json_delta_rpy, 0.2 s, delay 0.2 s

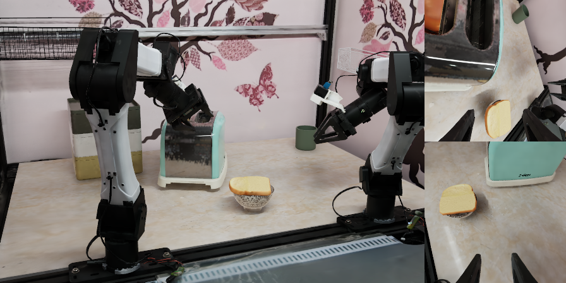R 180 -242 168, 41 67 -62, 85 -53 -1, 37. L 283 49 214, 32 -70 -63, -34 -71 62, 56. Camera -784 407 488, 90 -33 -28, -34 -94 0

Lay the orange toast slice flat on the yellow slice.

{"right": {"grip": 0.40}, "left": {"position": {"x": 24.0, "y": 4.1, "z": 16.3}, "rotation": {"roll": 7.3, "pitch": -2.7, "yaw": -1.1}, "grip": 0.49}}
